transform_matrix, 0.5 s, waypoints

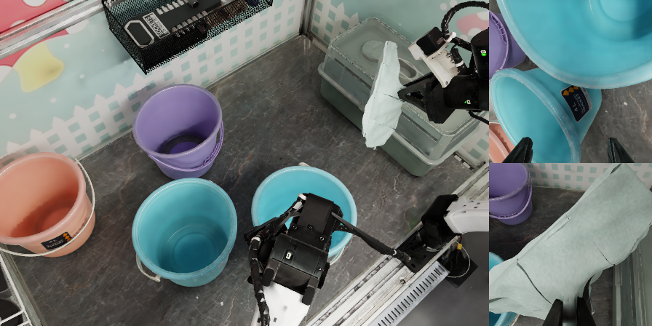R 216 -274 379, 78 11 -62, 14 -99 0, 9. L 189 99 242, 53 -8 -84, -84 10 -54, 52. Camera 7 286 962, 41 -32 -86, -62 -79 0
right matrix: 0.611 0.138 0.779 0.216 0.085 -0.990 0.108 -0.274 0.787 0.000 -0.617 0.379; gripper: 0.009
left matrix: -0.130 -0.838 0.529 0.189 -0.991 0.101 -0.083 0.099 0.017 -0.536 -0.844 0.242; gripper: 0.052

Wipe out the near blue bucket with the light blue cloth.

right matrix: 0.619 0.140 0.773 0.217 0.089 -0.990 0.108 -0.274 0.781 0.002 -0.625 0.379; gripper: 0.000
left matrix: -0.180 -0.824 0.538 0.137 -0.984 0.154 -0.095 0.050 -0.005 -0.546 -0.838 0.232; gripper: 0.053
